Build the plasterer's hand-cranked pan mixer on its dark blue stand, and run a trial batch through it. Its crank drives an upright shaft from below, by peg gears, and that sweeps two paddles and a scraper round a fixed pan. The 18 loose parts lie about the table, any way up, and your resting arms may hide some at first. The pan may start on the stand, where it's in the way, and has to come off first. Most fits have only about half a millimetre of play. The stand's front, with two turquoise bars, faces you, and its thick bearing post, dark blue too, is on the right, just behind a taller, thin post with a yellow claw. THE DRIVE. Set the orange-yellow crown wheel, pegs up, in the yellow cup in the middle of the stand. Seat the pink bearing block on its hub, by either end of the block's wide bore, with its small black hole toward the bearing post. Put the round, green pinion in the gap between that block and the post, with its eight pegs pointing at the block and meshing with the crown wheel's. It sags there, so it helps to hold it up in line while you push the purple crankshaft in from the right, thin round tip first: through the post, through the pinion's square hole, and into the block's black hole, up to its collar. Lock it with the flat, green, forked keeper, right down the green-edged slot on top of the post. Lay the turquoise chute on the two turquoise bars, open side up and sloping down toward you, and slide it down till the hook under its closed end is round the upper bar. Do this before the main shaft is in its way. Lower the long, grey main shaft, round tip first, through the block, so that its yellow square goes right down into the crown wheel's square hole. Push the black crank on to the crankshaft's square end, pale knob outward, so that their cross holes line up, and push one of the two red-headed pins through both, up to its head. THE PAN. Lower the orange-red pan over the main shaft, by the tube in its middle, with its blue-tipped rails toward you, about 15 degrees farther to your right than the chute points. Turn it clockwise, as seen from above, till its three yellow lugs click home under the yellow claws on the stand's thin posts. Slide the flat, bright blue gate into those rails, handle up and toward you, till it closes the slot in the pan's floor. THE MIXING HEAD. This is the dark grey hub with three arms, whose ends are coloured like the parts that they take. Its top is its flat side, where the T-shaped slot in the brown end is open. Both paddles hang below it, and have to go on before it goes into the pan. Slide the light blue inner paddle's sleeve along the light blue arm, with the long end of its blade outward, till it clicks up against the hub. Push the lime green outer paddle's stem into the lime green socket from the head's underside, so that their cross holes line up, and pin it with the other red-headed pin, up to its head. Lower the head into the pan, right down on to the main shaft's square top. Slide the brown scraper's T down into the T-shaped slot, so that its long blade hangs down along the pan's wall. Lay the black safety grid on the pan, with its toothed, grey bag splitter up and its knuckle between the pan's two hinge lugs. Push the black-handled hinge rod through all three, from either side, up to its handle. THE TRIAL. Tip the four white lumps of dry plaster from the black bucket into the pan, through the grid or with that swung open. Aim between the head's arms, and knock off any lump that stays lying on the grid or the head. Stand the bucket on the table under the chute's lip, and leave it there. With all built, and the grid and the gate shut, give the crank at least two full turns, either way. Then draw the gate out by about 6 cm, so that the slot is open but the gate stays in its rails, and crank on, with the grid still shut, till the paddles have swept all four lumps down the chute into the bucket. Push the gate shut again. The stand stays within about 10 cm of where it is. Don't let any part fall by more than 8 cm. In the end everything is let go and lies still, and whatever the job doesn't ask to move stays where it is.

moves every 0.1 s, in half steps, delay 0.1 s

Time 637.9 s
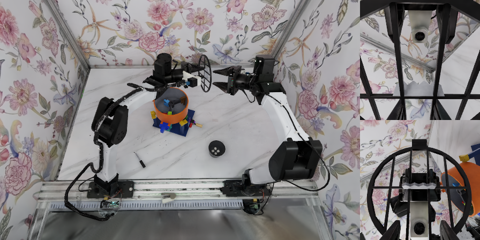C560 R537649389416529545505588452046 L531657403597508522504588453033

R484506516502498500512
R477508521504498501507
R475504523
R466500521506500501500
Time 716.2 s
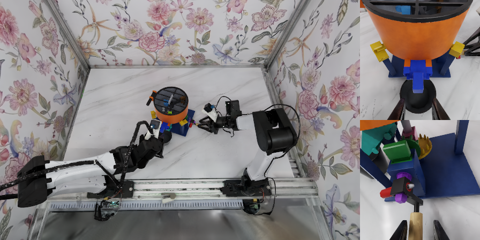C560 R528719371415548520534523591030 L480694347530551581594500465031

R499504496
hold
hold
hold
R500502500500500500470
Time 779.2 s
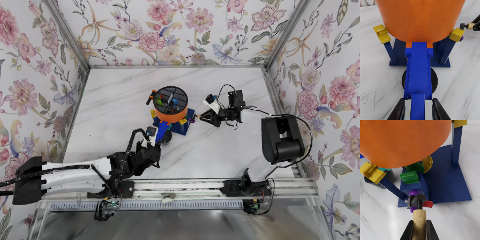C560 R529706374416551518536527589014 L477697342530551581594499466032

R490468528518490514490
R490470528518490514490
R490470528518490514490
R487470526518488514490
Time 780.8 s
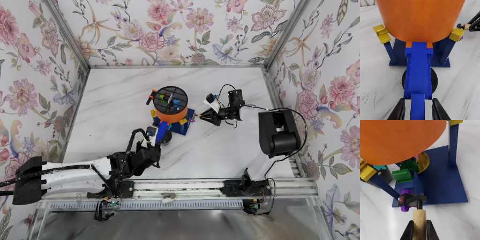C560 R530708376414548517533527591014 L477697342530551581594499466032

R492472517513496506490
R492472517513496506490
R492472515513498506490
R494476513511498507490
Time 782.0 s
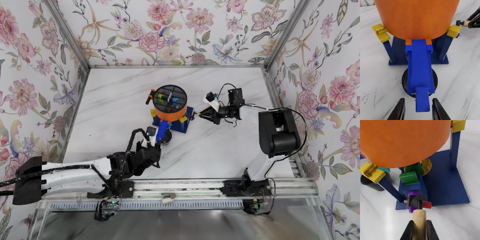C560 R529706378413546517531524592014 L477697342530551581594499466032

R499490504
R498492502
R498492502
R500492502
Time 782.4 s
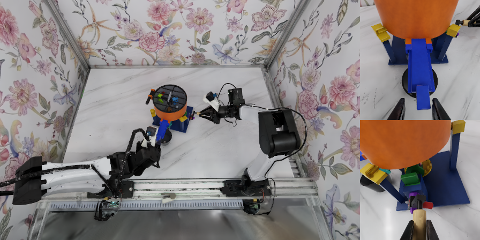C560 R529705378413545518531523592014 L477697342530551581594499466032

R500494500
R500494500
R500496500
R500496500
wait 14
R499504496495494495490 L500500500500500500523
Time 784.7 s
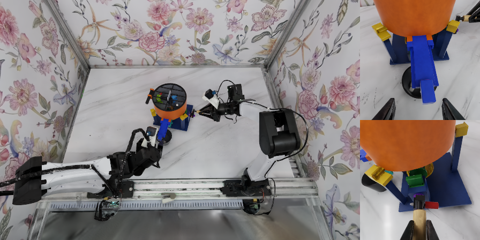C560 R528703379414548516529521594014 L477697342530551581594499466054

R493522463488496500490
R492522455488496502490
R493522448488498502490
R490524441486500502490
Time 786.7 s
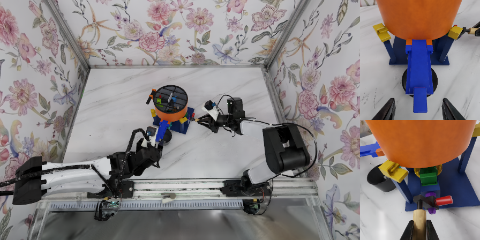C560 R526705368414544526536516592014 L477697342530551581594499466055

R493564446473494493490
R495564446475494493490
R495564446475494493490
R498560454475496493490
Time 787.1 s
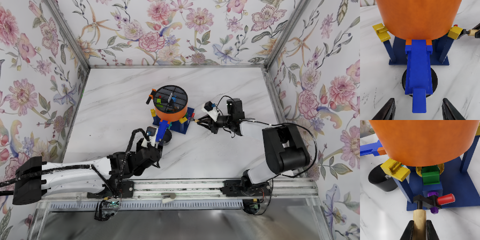C560 R526705367414544525535516592014 L477697342530551581594499466055

R499556460477496493490
R501552462477498493490
R502544469479498493490
R505534475483500494490
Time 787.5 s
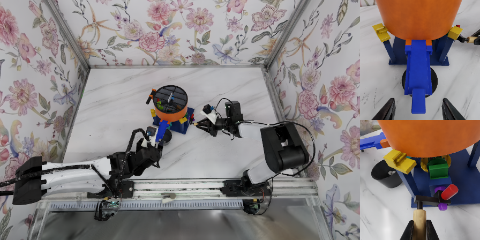C560 R525709364414545522534519592014 L477697342530551581594499466055

R506528481485500494490
R506524483487500494490
R506520485487502496490
R507516489491502495490
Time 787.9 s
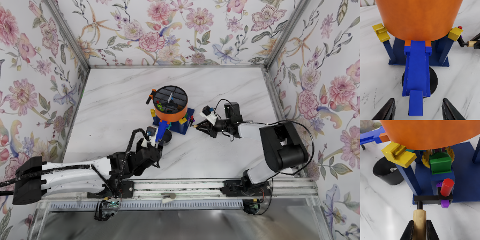C560 R525711363414547520533522592014 L477697342530551581594499466055

R505512493494502497490
R505510495496502497490
R506508497
R504508497
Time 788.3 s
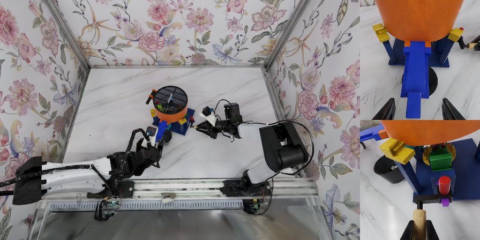C560 R525711362414548519533523591014 L477697342530551581594499466055

R505506495
R507506495
R507504493498500498490
R509502493
R509502491
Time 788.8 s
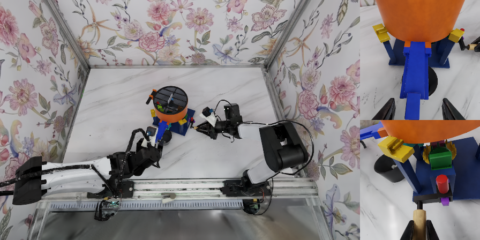C560 R525712361414548519533524591014 L477697342530551581594499466055

R511502490
R511502490
R509502493
R509500493
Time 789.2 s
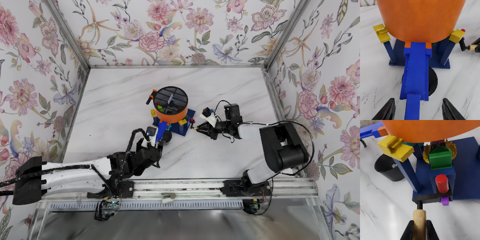C560 R525712361414548519533524591014 L477697342530551581594499466055

R509500493
R509500493
R509502493
R509502495
R507502495
R502496500498504500490
R496490503498510500490
R497482504498510500490
R499472508500508500490
R502464516
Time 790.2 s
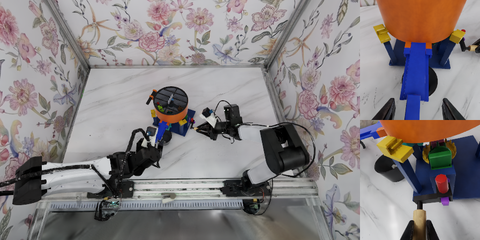C560 R525712360415549520535525590014 L477697342530551581594499466055

R505458524
R509456535
R512452543506504501490
R515454551510504501490
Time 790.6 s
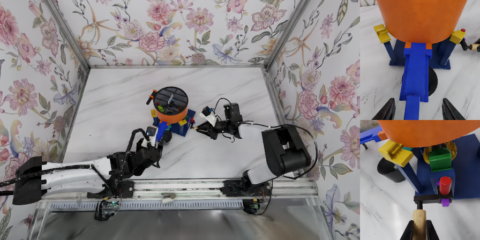C560 R525710360415550518535528589014 L477697342530551581594499466055

R518458558512504500490
R521464568514506500490
R522466576516508502490
R525472581520508499490
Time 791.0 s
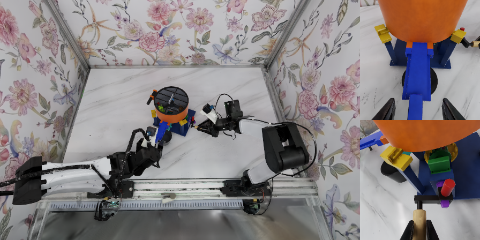C560 R526709361414550512532534588014 L477697342530551581594499466055

R526478589526510497490
R526484593530512496490
R529492597531514494490
R529500599533516492490
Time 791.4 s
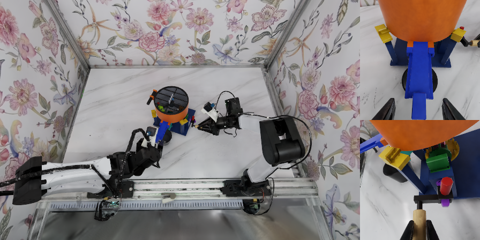C560 R526710362412548507529540587014 L477697342530551581594499466055

R529506601535516489490
R529506599539518489490
R527506597541518491490
R524508590541516491490
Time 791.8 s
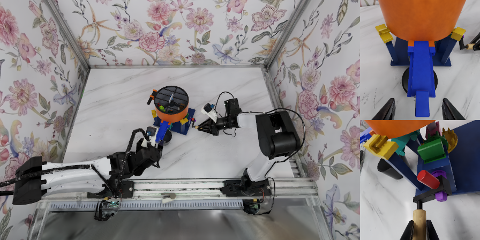C560 R527715364413548506529542586014 L477697342530551581594499466055

R523510582541516493490
R517506568539514493490
R514504557535514493490
R511502549529512494490
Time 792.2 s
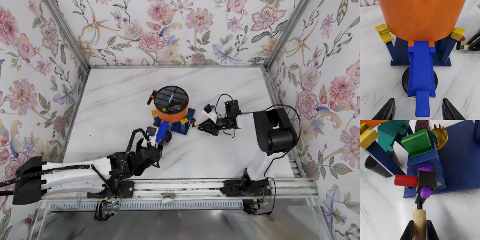C560 R528719366413548511531536588014 L477697342530551581594499466055

R510504543523512493490
R511504539519512493490
R508508533517512494490
R508506533515512492490
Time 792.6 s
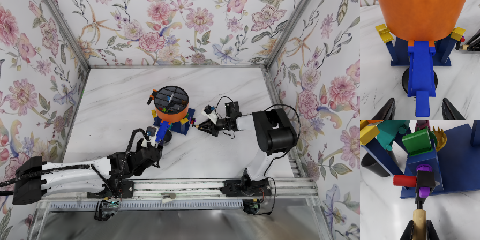C560 R528719367413547514531531590014 L477697342530551581594499466055

R508506529513512492490
R505508524511512490490
R507506523509512491490
R507506525509512491490
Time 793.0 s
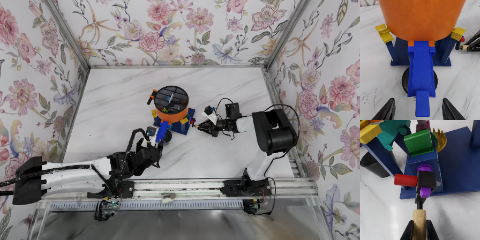C560 R528719367413546515531529591014 L477697342530551581594499466055

R507506525507512491490
R507506525507512491490
R507506525507510489490
R507506525507510489490
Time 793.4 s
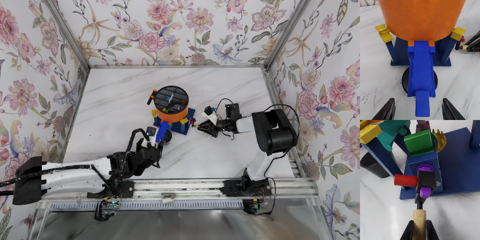C560 R527719367412546516532529590014 L477697342530551581594499466055

R509506523507510489490
R507504521505508491490
R507504519505508491490
R507504519505508493490
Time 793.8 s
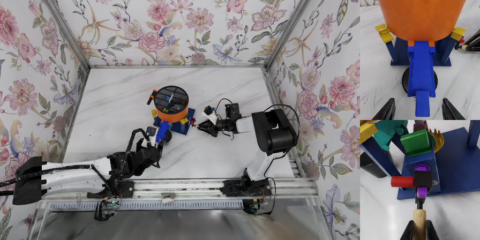C560 R528720368413547518533527590014 L477697342530551581594499466055

R506504517503508494490
R506504515503506496490
R506502513503506496490
R506502511501504496490
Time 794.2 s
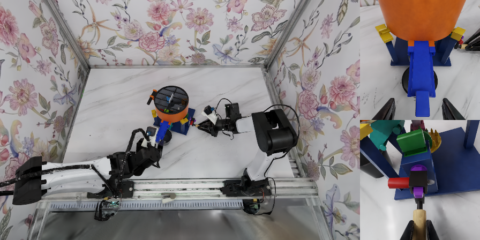C560 R528720369414548519535526590014 L477697342530551581594499466055

R505502509
R503500508
R503500506
R503500506
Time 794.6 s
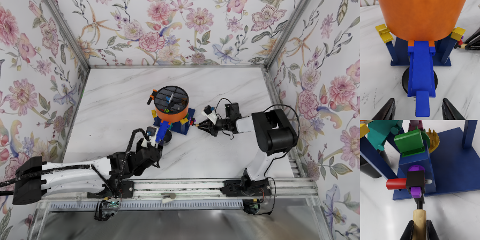C560 R528720369415548520535525590014 L477697342530551581594499466055

R500500486500498498490 L500482500
R497498464500492498490 L500462500
R495496460500492500490 L505436505496502503500
R495494458500494500490 L507422509493502505500
R495494464 L515418520478502519500
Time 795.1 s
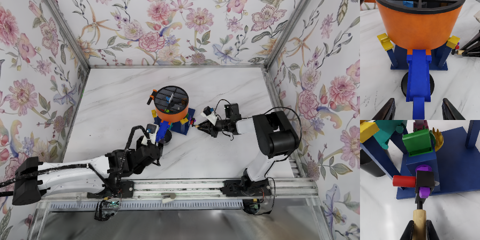C560 R527719367415549520535523591014 L479690343531550581594497466055

R495494464496496503490 L520426528464506533500
R494492467495494505490 L523444537447508543495
R494490467493494505490 L517468534434512547495
R493486465493494505490 L502496528423512544495
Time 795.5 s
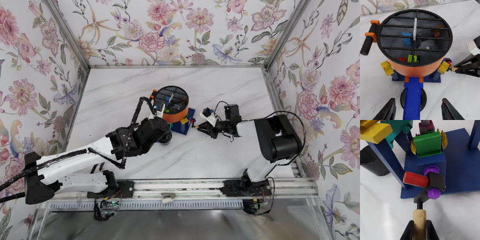C560 R527718365416551522536521591014 L485672352524563574595500469052

R493482465493494507490 L495506523420510537495
R493480465493494507490 L488528516421510529495
R494480469491494507490 L485542508426510522495
R496478470491494507490 L484548498442510516495
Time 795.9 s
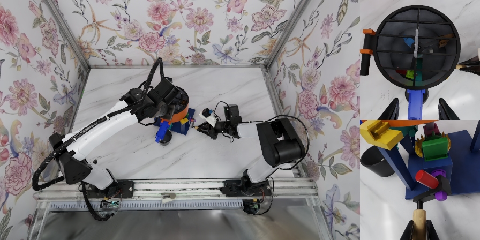C560 R526716364417551522536520591014 L488668363514585550595502470045

R496476472491494509490 L489544491457508510495
R498474486491494509490 L493532481471508506495
R500472502493494509490 L495518480482508504495
R501474504493494509490 L496508484488506504495
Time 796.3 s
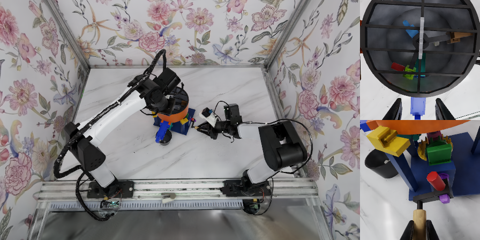C560 R526714363417552521536521591014 L487674365511594533595500468038

R498478500497492510490 L496504486492504503495
R498478500499494510490 L496504488492504503495
R498478500500494512490 L495508491492502503495
R498478500502494512490 L495506493494502503495
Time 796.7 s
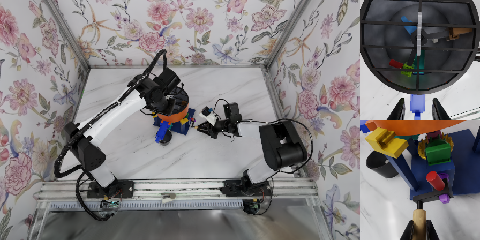C560 R526714363417553519536523590014 L487674364511594531594500467031

R498478500502494512490 L497506494496502501495
R498480500501494510490 L498502498498500500495
R498484500501496508490 L498502500498500500495
R498488500503496506490 L498502500500500500495
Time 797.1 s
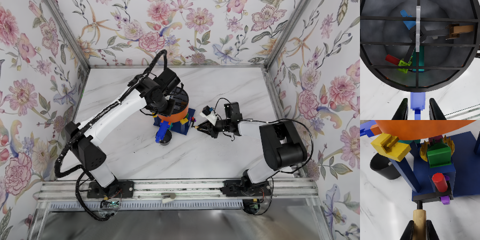C560 R526713363416551518534525590014 L486674363511595529594500466024

R498492502 L500500500500500500495
R498494502 L500500500500500500495
R496496503 L500500500500500500495
R496498503 L500500500500500500495
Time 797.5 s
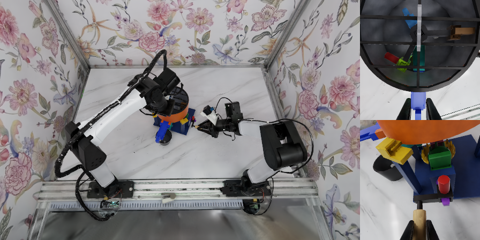C560 R526712363415549517533526591014 L486674363510595528594500466017

R496498503 L500500500500500500495
R496498503 L500500500500500500495
R496498503 L500500500500500500495
R498498502 L500500500500500500495
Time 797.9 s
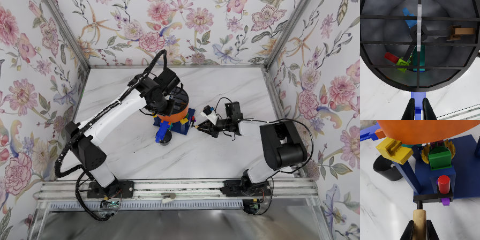C560 R526712363415549517533526591014 L486674363510595528594500466008

R498498502 L500500500500500500495
R498496502
R498498500
R498498502
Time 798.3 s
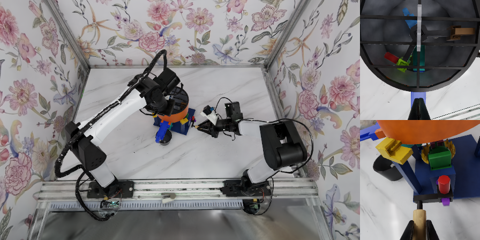C560 R526712363415549517533526591014 L486674363510595528594500466000

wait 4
R500498498
R499498492
R498498488
R500500484
R499500480
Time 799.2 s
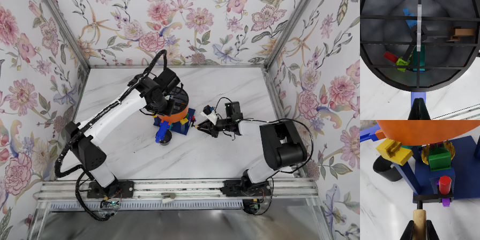C560 R526711363415549517533525591014 L486674363510595528594500466000

R499500478
R499502478
R499506476
R499508476
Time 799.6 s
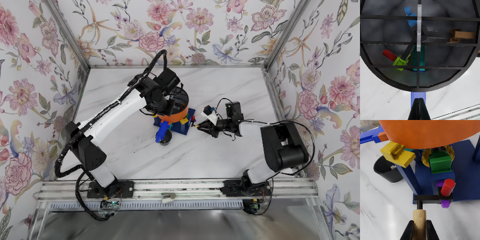C560 R526710363414548519533522592014 L486674363510595528594500466000

R499508476494500499490
R498508482492504499490
R498508486492506499490
R498506488492504499490
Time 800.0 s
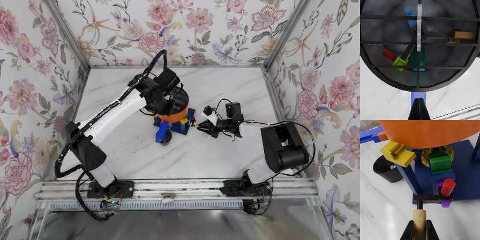C560 R526711363415548520534522591014 L486674363510595528594500466000

R498506488494504499490
R498506488
R498506488
R498506488
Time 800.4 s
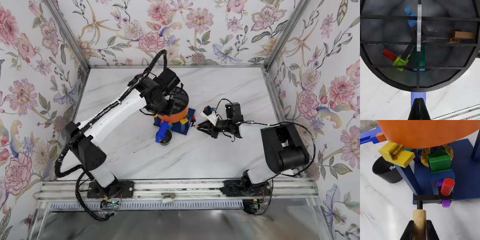C560 R526711362415548521535523591014 L486674363510595528594500466000

R500506488
R501506490
R501506490
R501506490494498501490
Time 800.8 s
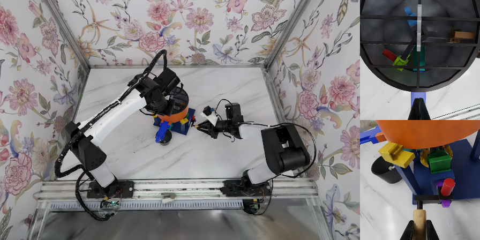C560 R526711362415549522536522591014 L486674363510595528594500466000

R501506490
R501506490
R501506490
R501506490
R501504492
R501504492
R499504494
R499502494
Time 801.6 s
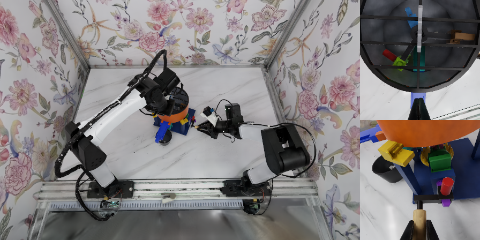C560 R526711362415549521536523590014 L486674363510595528594500466000

R499502496
hold
hold
hold
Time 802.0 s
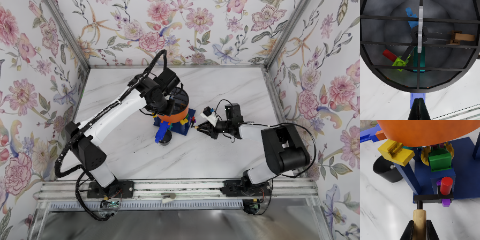C560 R526711361415549521536524590014 L486674363510595528594500466000

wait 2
R500500502 L500506502
R501500504 L501512504
L501512504
R501500506 L501516506
R501498510502498500490 L501520506
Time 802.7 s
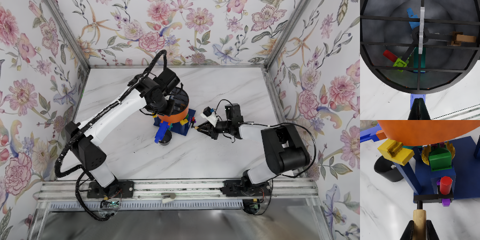C560 R526711361415549520535525590014 L486675363510595528594500466000

R501498510 L503522506
R502496512 L503520506
R502494514 L505512505
R502494514 L503510506
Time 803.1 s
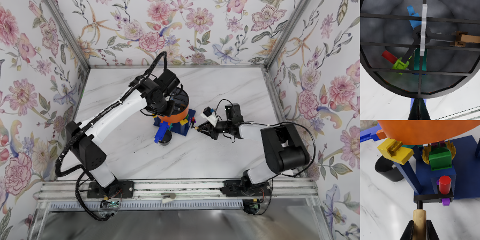C560 R526711361415549519535526590014 L486677364510596528594500466000

R500494514 L503508504
R500496514 L502508502
R502496514 L502508502
R502494512 L502508502
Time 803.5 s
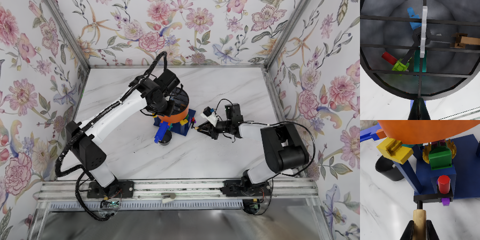C560 R526712361415549518534527590014 L486677364510595528594500466000

R500494512 L502506502
R500494512
R500494512
R500494512
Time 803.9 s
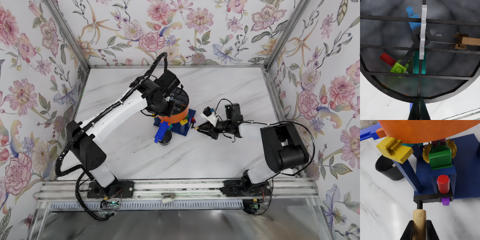C560 R526712361415549517534527590014 L486678364510595528594500466000

R499492510
R499494510
R499494510
R499494510
R501494510
R501496508
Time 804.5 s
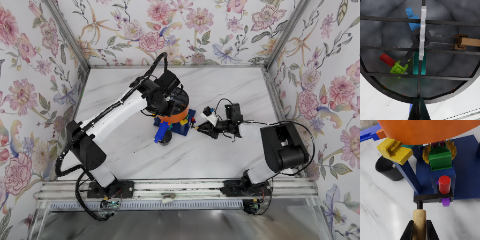C560 R526712361415549517534526590014 L486678364510595528594500466000

R501496508
R499498506
R501498506
R501498506
R501498508
R501498506
R501498506
R501498506
R501498506
R501498506
R501498506 L500502500
R501498504 L498502498
R501498504 L500502500
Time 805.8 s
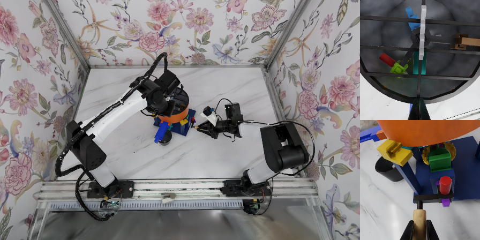C560 R526711361414549518533526591014 L486678364510595528594500466000

hold
L500512500
L500516500
L500518500
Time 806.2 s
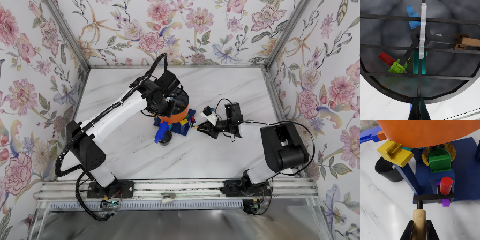C560 R526711362414548518533525591014 L486678364511595529594500466000

L500522500
L500524500
L500528502
L500530500
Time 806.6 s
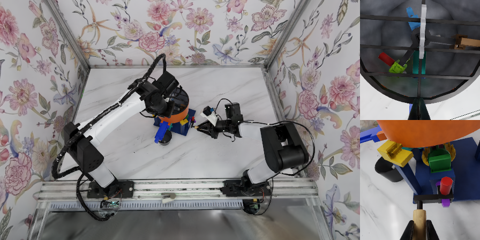C560 R526711362414548518533525591014 L486678364512595530594499466000

L500532500497500504500
L500532500495500505500
L500534500495500507500
L500538500493500507500
